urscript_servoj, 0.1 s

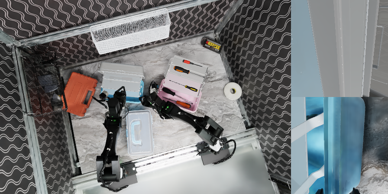R joints 40 118 75 -1 -5 69, 403 53 67, 50 52 -69, -25 -68 -69, 31. L joints -14 101 57 15 11 -83, 476 157 144, 80 -38 -47, 42 -22 88, 31. Camera 212 85 1246, 17 -4 -98, -26 -97 0
servoj([0.7005, 2.0634, 1.3105, -0.0125, -0.0808, 1.2013]) # right
rq_move(171) # right
servoj([-0.2445, 1.7568, 0.9902, 0.2637, 0.1876, -1.4569]) # left
rq_move(171) # left

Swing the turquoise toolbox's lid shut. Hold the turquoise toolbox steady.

servoj([0.6930, 2.0131, 1.2676, 0.0119, -0.1011, 1.2020]) # right
rq_move(169) # right
servoj([-0.2336, 1.7365, 0.9145, 0.3152, 0.1834, -1.4806]) # left
rq_move(161) # left
